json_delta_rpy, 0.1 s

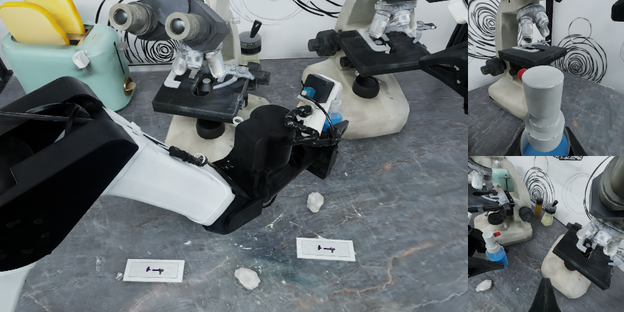R 361 -279 253, 72 59 -37, 68 -70 23, 0. L 365 -164 146, 70 -71 -8, -71 -70 2, 34. Camera -59 3 553, 66 -1 -75, -4 -100 -2

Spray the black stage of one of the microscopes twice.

{"right": {"position": {"x": 1.9, "y": 3.2, "z": 2.1}, "rotation": {"roll": -1.2, "pitch": -0.1, "yaw": 1.9}}, "left": {"position": {"x": 3.6, "y": -9.7, "z": 2.5}, "rotation": {"roll": -0.2, "pitch": -0.2, "yaw": -2.2}, "grip": 0.00}}
